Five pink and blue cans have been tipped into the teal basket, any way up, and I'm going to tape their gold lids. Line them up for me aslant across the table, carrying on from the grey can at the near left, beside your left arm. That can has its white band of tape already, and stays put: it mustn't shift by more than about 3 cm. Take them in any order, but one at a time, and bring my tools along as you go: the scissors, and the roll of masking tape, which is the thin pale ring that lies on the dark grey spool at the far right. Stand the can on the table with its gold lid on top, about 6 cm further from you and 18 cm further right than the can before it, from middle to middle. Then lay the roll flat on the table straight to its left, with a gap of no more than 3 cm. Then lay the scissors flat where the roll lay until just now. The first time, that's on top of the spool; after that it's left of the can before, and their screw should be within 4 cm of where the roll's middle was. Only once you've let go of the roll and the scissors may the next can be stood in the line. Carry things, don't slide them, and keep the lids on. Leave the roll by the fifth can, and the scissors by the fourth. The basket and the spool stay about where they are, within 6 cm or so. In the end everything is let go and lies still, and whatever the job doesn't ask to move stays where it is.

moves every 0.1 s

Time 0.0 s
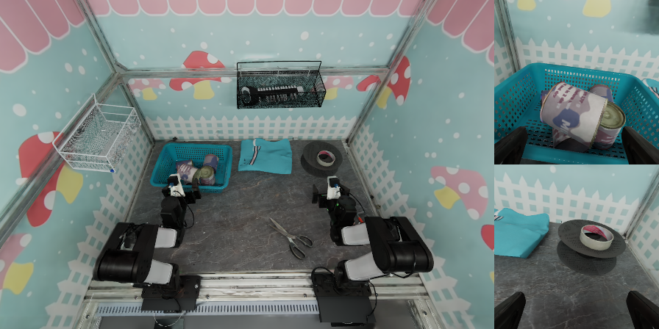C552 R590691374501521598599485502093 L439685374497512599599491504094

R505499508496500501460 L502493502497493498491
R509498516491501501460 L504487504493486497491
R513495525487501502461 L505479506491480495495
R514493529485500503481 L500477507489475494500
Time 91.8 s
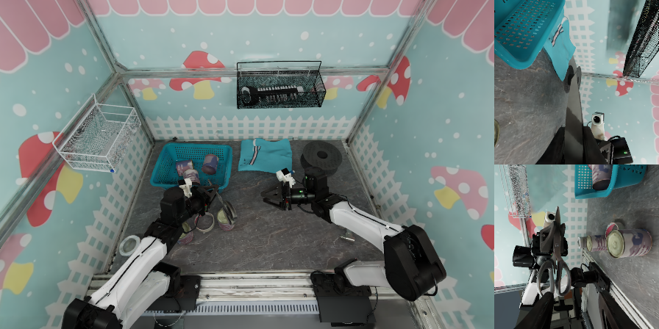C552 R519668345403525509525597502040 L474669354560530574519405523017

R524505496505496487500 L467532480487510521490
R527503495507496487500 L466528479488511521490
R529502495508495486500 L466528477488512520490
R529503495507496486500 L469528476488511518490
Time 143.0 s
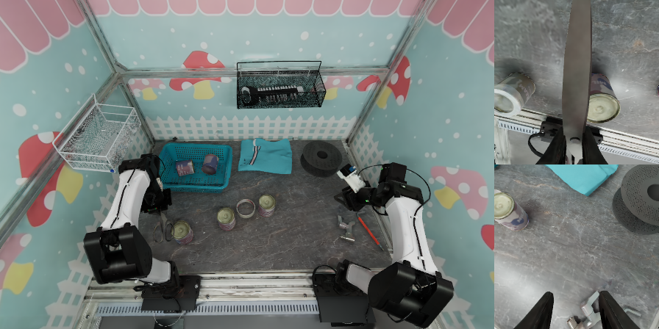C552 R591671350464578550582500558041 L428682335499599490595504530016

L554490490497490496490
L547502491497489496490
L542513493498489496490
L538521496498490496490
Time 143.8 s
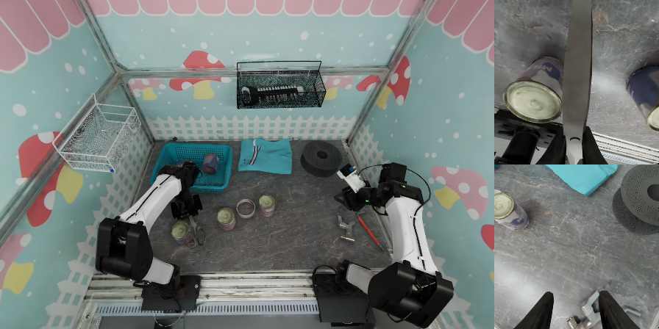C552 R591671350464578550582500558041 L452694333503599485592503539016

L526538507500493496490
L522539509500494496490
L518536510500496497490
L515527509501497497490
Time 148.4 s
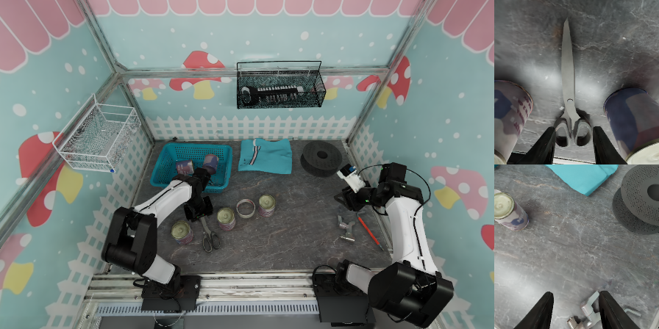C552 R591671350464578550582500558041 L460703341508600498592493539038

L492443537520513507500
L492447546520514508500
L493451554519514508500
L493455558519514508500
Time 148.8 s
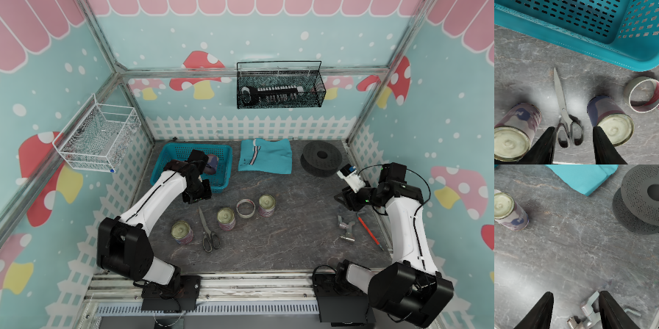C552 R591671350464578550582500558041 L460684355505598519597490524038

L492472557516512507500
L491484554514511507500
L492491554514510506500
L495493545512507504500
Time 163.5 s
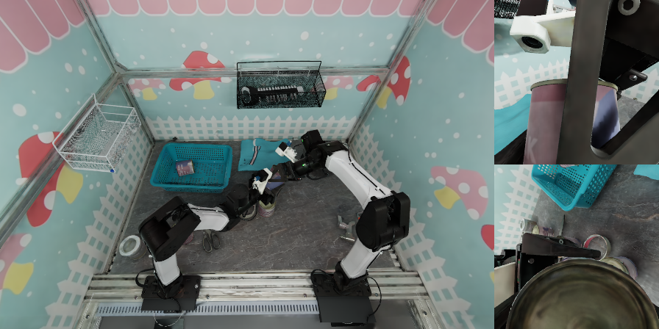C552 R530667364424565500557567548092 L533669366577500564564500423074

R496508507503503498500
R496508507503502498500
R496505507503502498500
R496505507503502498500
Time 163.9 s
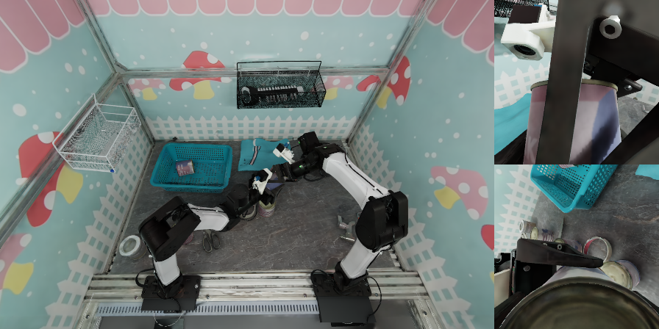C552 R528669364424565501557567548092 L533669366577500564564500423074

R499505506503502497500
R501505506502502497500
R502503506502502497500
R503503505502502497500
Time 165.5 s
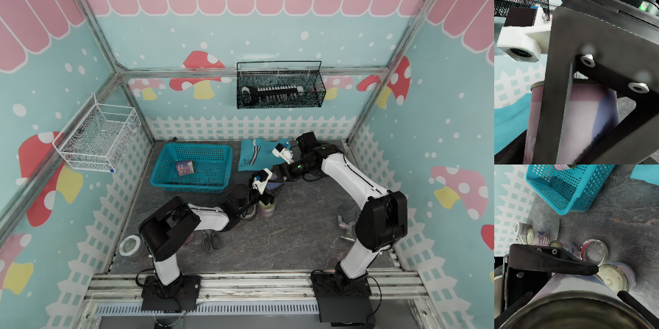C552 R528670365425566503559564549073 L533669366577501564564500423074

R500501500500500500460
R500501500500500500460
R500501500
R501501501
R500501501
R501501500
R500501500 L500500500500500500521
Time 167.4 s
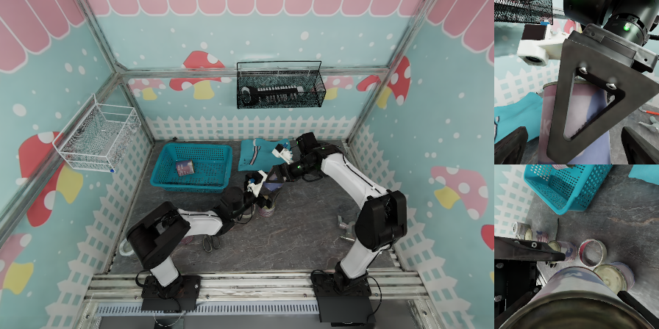C552 R528671365426567503560564549073 L527666361576500565565498424093

R508505501502502497490 L472513480479490506500
R513510503503503495490 L472522483473489508500
R519512505505505492490 L469533486470487510500
R523512508507507490490 L467543488467486512500
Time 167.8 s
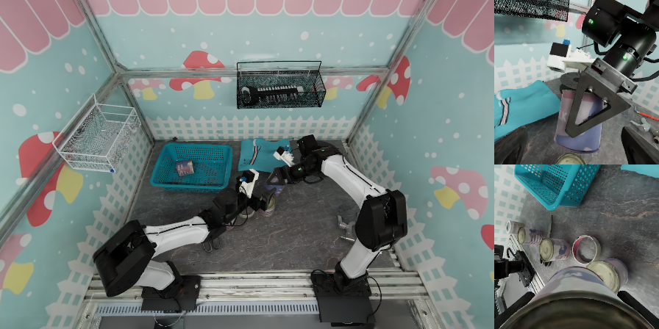C552 R531675365429570504563562547073 L519661356570511571572486432093

R525512509509507489490 L466548488466486513500
R526511510510507489490 L465546488466487513500
R526512511511508488490 L465539489468487512500
R527513511511508488490 L465533490469486511500
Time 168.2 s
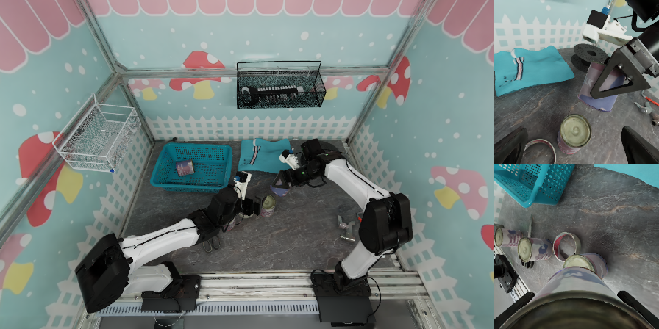C552 R537681366436576512572553545073 L511669352560536571580474445093

R527513512511508488490 L463533490469486511500
R527512513511508488490 L460534491469485511500
R528512514511508487490 L459534490469485511500
R528512514511508487490 L460533488469485510500
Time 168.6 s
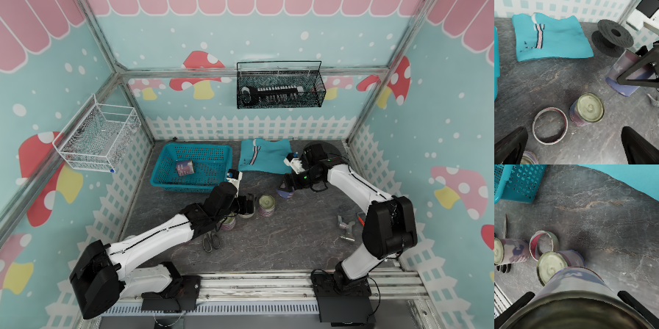C552 R544687368446582520580542544073 L501674351547557567588469464093

R528511514511509487490 L461531487469486510500
R528511514511509487490 L461530486469487509500
R528510515511509487490 L461531484469487509500
R529510515511509487490 L462533482468487509500
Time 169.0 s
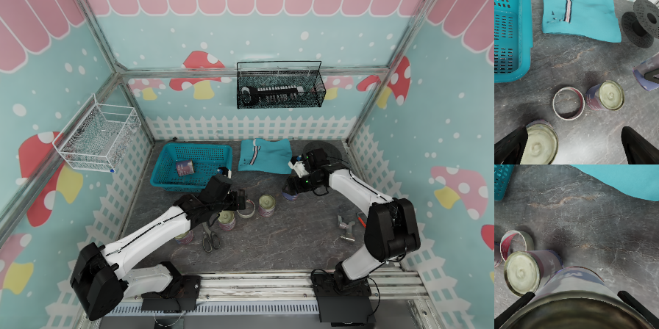C552 R551693370457586527586531540073 L491678350536574557593467484093

R529510516511509487490 L463532480467488510500
R530510515511509487490 L463530480467488509500
R529510516512509487490 L463528480468488509500
R529510515512509487490 L463527478468487508500
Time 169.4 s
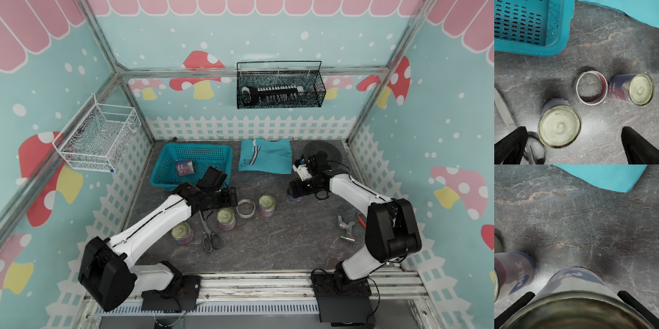C552 R558699371468588534591519536073 L481683349525588540596471505093

R529509516512509487490 L464526476467488508500
R529510517512509487490 L464524476467488508500
R529511518512509488490 L464522475467488508500
R525514516511507490490 L466520474469488507500
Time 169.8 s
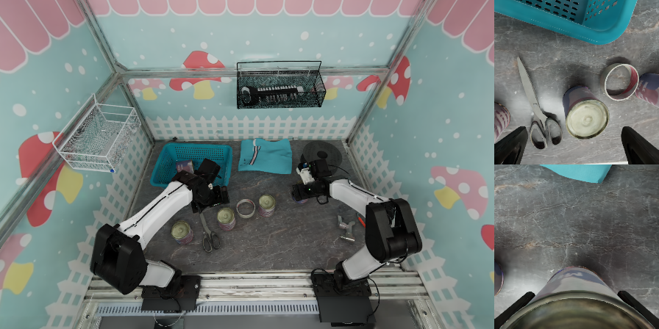C552 R565705373479589541595508531073 L471688348515597520595480523093

R521515515509505493490 L470517474471489507500
R517515514507504495490 L475515474474491506500
R513511513505503496490 L483511477480494504500
R509510510504503497490 L484509478482495504500
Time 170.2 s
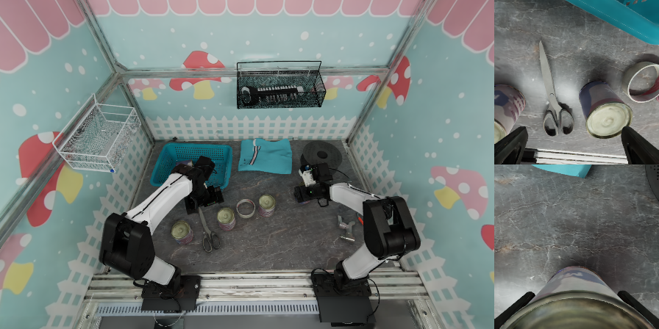C552 R569710375483588545596504529073 L465691345511599505594488533093

R507508508504502497490 L484508480483495503500
R506509506503503497490 L484508482483495504500
R507510505502503497490 L485508482483495504500
R506510506502503497490 L486507481484496503500
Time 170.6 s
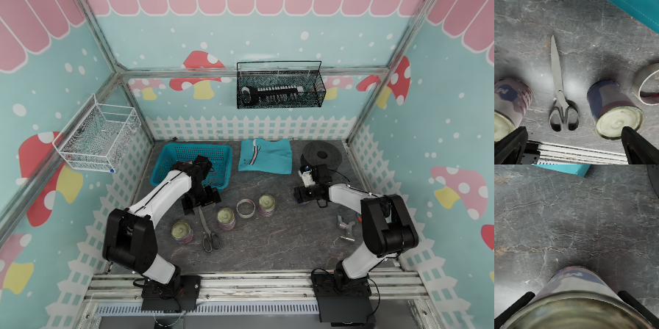C552 R569712375483587546595503530073 L462693345509600498592492538093

R506510505502503498490 L486507481484496503500
R506510505502503498490 L486507481484496503500
R506507504502503498490 L489506482486497503500
R506505505502503498490 L492504483488499502500
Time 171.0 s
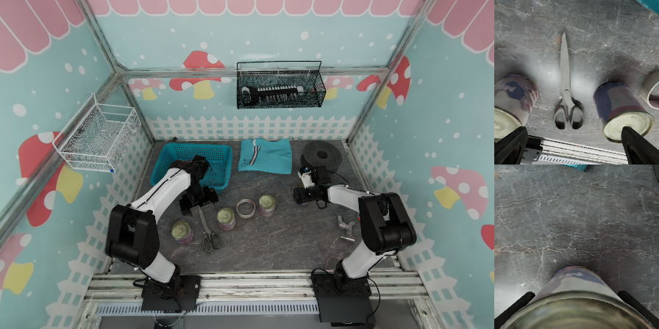C552 R569714375483587546595503530073 L460694344508599493591495541093

R506503505502503498490 L494503483489499502500
R506503504502503498490 L494502484490499502500
R506503503502503497490 L494502484490499502500
R506503503501503497490 L494503484490499502500
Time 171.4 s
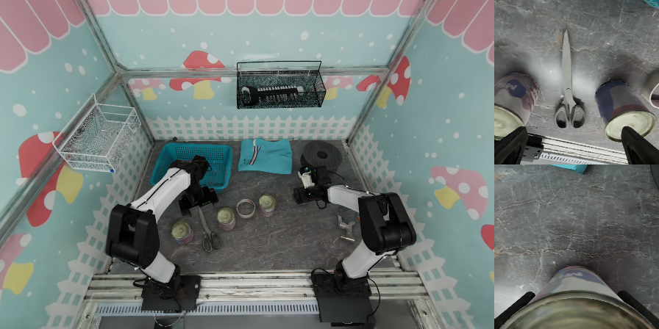C552 R569714376484587547596502529073 L459694343508599491591496542093

R506503503501503498490 L495503486491500501500
R504501502 L497502488493500501500
R503500501 L498500492496500501500
L499499496
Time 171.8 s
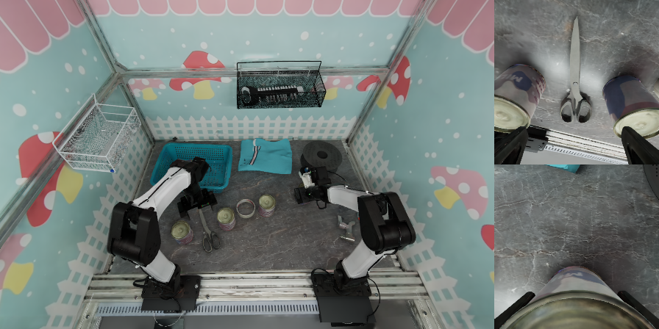C552 R570715376486587548596500528073 L458695340507599485591500542093

hold
hold
hold
hold
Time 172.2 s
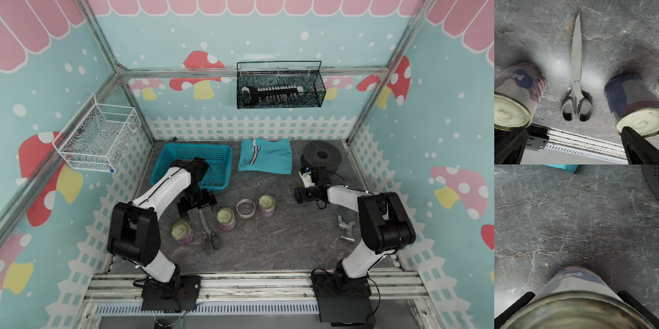C552 R570715376486587548596500527073 L458695340507598484591501542093

R499500500500500500521 L497497504504502500500
R499500500500499500521 L493494507507504501500
R500500500500499500518 L490490511510506501500
L487487513514507502500
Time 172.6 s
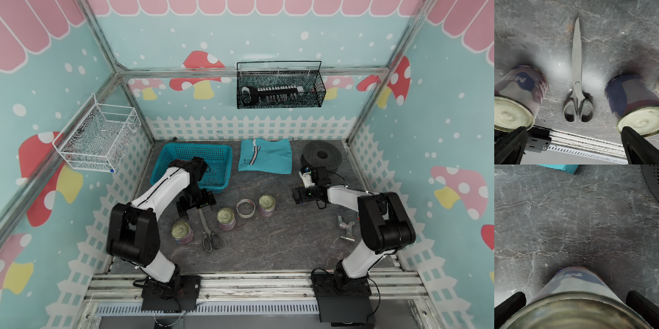C552 R570715377486586548596500527092 L457694340506599486592499539093

R500494497 L486485516516507502500
R500487495 L486485516517508503500
R501475491 L485487516517508503500
R502464489 L485488516516508503500
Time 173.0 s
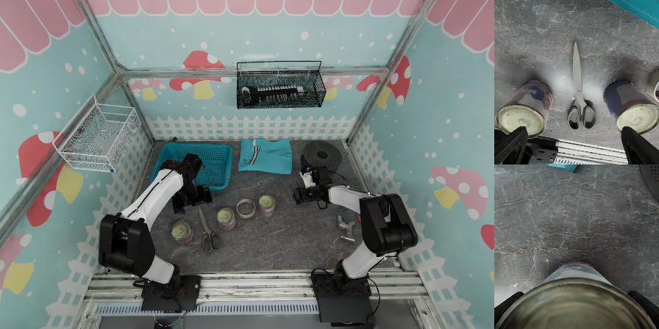C552 R571712375486587548596500527092 L454689344505600500594495533093

R503453490 L485491514515508503500
R503449492500499499500 L487493512513507504500
R502449493 L488495510512507503500
R490456490497503499500 L489494511512506503500
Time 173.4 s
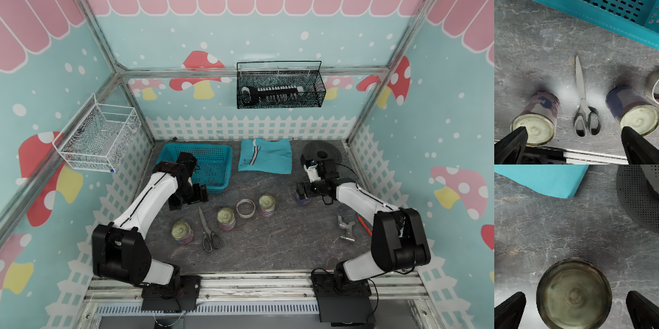C552 R572698374486585550597500526092 L450686346504599510596494526093

R479463486495506499500 L489493511512506503500
R470466485493509499500 L490493512512506503500
R478475487494508499500 L492495510510504503500
R478479489494512500500 L491495510510504502500
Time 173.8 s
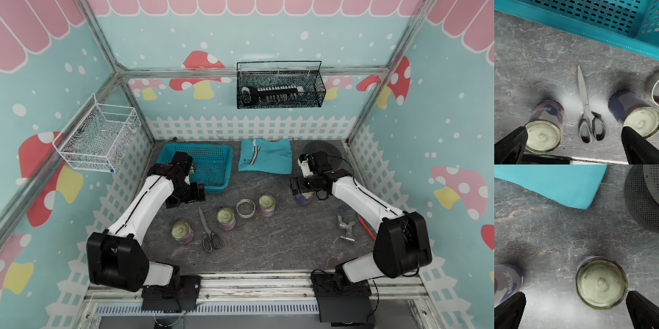C552 R562688372488587548598501522092 L448684348503599517598494521093

R475486489493514500500 L491495510510504502500
R464486489492515500500 L490493511512505502500
R473490492494512500500 L493494510510504502500
R476493492494513499500 L492494511511504502500
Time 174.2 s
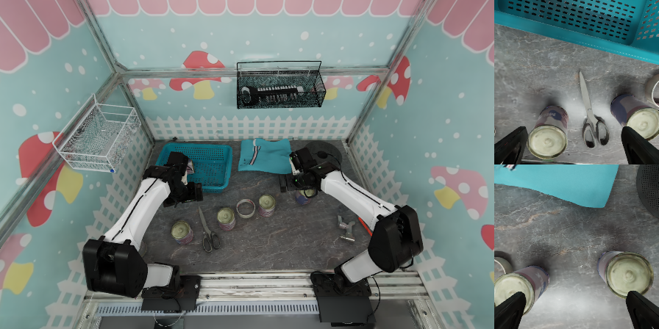C552 R551685370491589544599504513092 L446683350503597523598493517093

R475494491493514499500 L492494512511504503500
R464492492493515499500 L490493513512505503500
R472493493495511499500 L492493511511504502500
R475496491495513499500 L492492512511504502500
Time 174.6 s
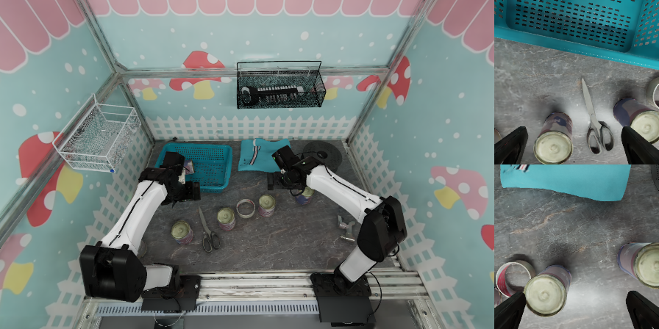C552 R540683368494591540600506503092 L444681351502596529599494513093

R475499490494514499500 L492492512512504502500
R465499491494515499500 L492491513513505502500
R473500492495511499500 L494493511511504502500
R476504491494512498500 L494492513511504502500
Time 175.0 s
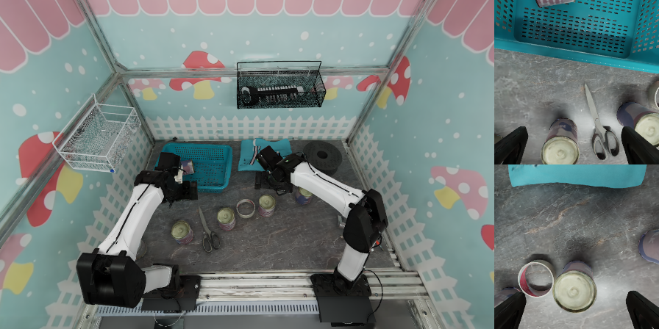C552 R529684367496593536599507492092 L442679353502594535599495509093

R476506491494514498500 L494492514512505502500
R467508492493516498500 L492491514513505502500
R475507491495511498500 L494492512512504501500
R478511490494512497500 L495490513512504501500
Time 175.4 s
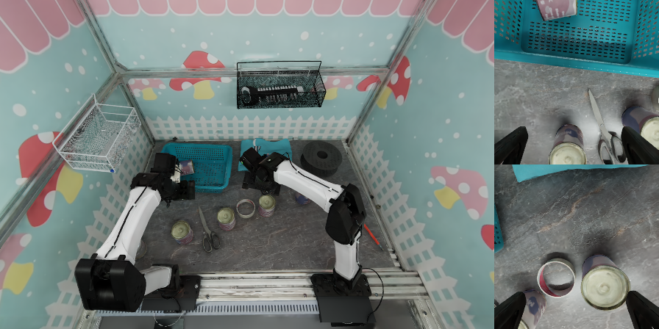C552 R518687366498595531598508481092 L440678354501591540600496506093

R478513490494514497500 L495490514512505501500
R469516492493515498500 L494489514513506501500
R477514490494511497500 L496491512512505501500
R481517488493511496500 L496490513512505501500
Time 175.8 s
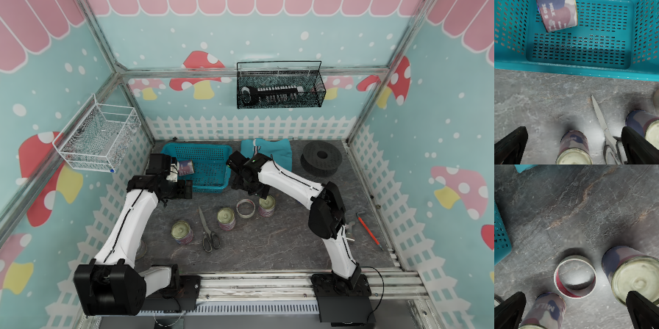C552 R508692366501596527595508469092 L438676356502589546600497502093

R482518488493512497500 L496489514513505501500
R476519490493511498500 L495489515513505500500
R480520487493509497500 L496489513513505500500
R485518486493507496500 L497489513512505500500
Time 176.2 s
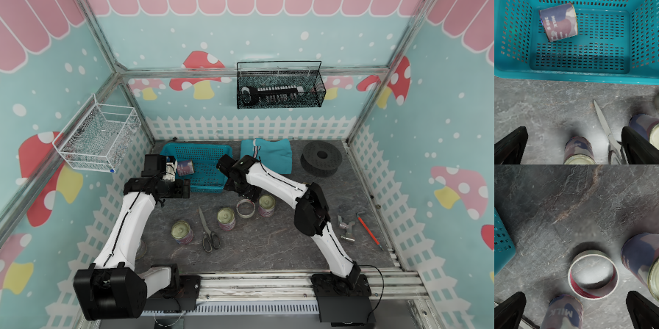C552 R500698365502597522591507459092 L436675357503586551600498498093

R490514487494507496500 L498489513512505501500
R491511489495505496500 L498489513511504501500
R494510489495504496500 L498490512510504501500
R496509488495503496500 L498491511510503500500
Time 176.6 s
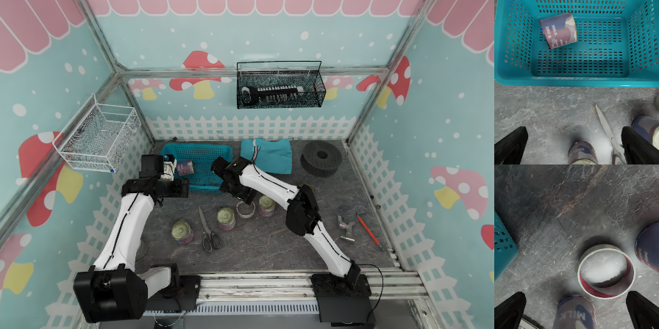C552 R495701365503598520589507454092 L435674359504584554600499495093

R498508488495503496500 L498491510510503500500
R498508489496502496500 L499491510509503500500
R497508489496502496500 L499491510509503501500
R497509488496501495500 L499491510509502501500
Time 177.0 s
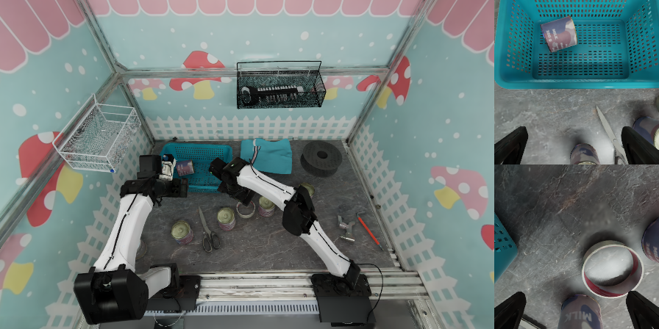C552 R493702365503598519587507451092 L434673359504583555600499494093

R499507489496501495500 L499491510509502500500
R502506489496500495500 L499492509508501500500
R504504489497500495500 L499492508508501500500
R504503490497499496500 L500493507507501500500
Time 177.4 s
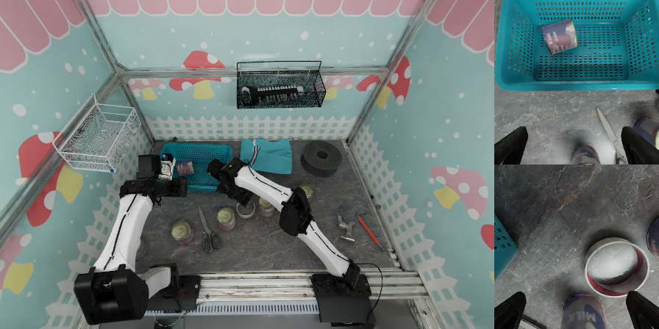C552 R492703364504598518587506450092 L434673360505582556600499493093

R504503490497499496500 L500493507507501500500
R504503490497499496500 L500493507506501500500
R504503492498499496500 L500495506505501500500
R503503494498499497500 L500497504503500500500
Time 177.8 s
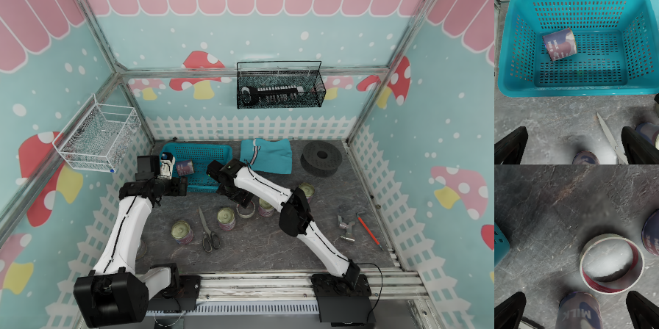C552 R493704362506599516587503451092 L434671361505579561600499492093

R502502498 L500499502
hold
hold
hold
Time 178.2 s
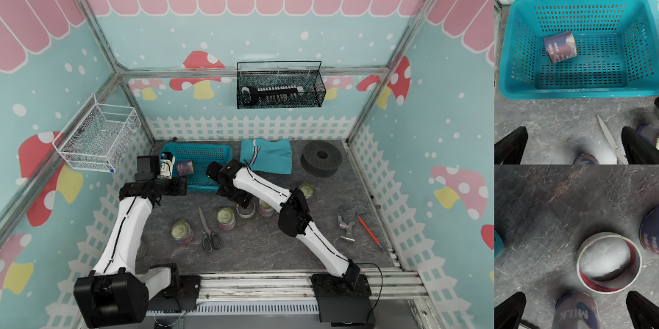C552 R493704361507599515587501451092 L434671362505578562600500492093

hold
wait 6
R501501501501501500460
R501502501501500500460
R501504501500500500461
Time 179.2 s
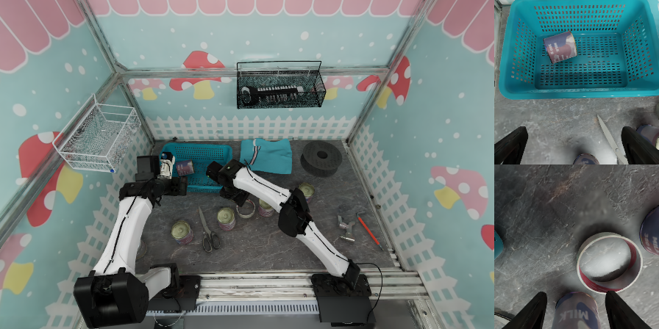C552 R493705361507599515587501451049 L434671362505578562600500492093

R502504501500500500482
R501504501501500500491
R502505501
R502503501
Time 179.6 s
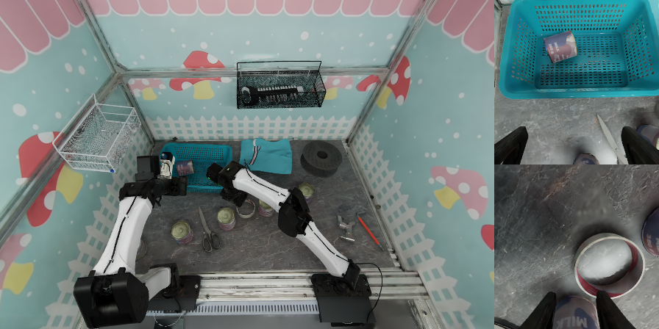C552 R494707361509599514587499451036 L434671362505579562600500492093

R501501502
R500499503
R500497503
R501498503
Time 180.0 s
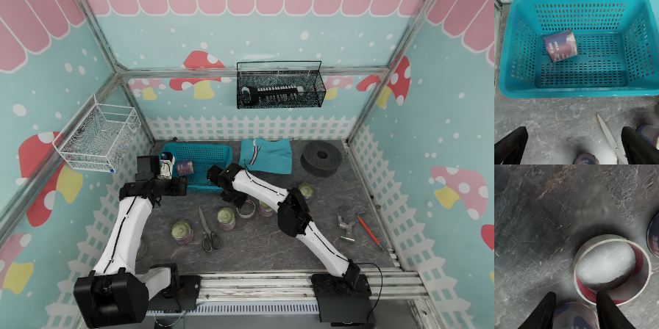C552 R494711361510599513587498451036 L434671361505579561600500493093

R501500503
R501499505502500503500
R499498507503500504500
R500498507503500504500
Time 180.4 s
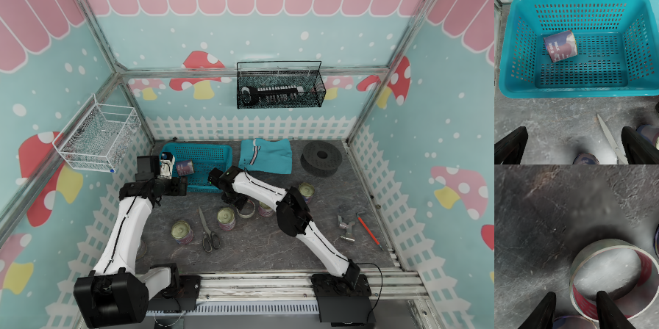C552 R495715361511599513587497451036 L434671361505579561600500493093

R499499506503500504500
R498498506503499504500
R497495506503499504500
R498494506503499504500
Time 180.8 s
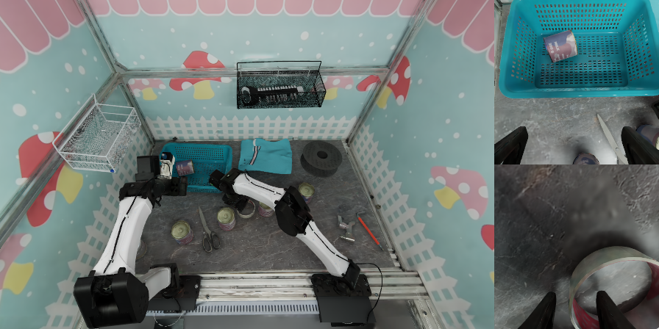C552 R495719362510599513587498451036 L434671361505579561600500493093

R499495505502499503500
R500497504502500503500
R499497504502500503500
R500498503502499503500
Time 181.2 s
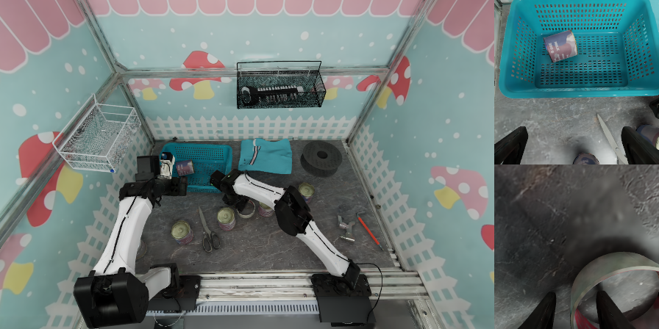C552 R495720362510599513587498451036 L434671361505579561600500493093

R500494503502499503500
R499494503
R500494503
R500494503
